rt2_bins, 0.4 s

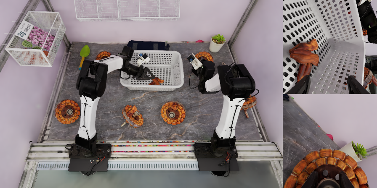R 517 -302 83, 97 -9 -22, 10 -66 74, 31. L 391 5 82, -13 -87 -48, -44 -38 81, 56. Camera -189 42 872, 51 1 -86, 0 -100 -2

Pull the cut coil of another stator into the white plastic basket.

0 122 127 98 128 140 121 52 122 138 140 159 118 142 109
